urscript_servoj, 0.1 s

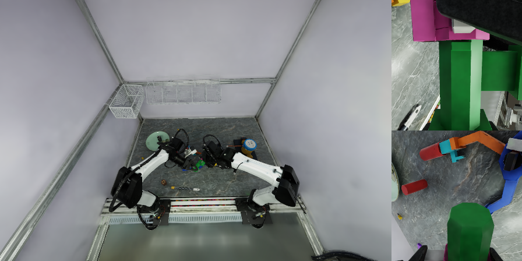R joints 52 84 67 -37 2 91, 241 -3 160, 39 43 -82, -53 -62 -58, 47. L joints -28 84 57 -50 56 -2, 175 53 152, -30 -78 -54, -38 -42 82, 39. Camera -108 38 889, 62 0 -78, -2 -100 -1
servoj([0.9125, 1.4713, 1.1609, -0.6541, 0.0430, 1.5950]) # right
rq_move(128) # right
servoj([-0.4873, 1.4715, 0.9926, -0.8726, 0.9697, -0.0335]) # left
rq_move(150) # left

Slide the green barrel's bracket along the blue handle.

servoj([0.9217, 1.4772, 1.1782, -0.6746, 0.0690, 1.5947]) # right
rq_move(247) # right
servoj([-0.4870, 1.4714, 0.9891, -0.8811, 0.9772, -0.0334]) # left
rq_move(255) # left
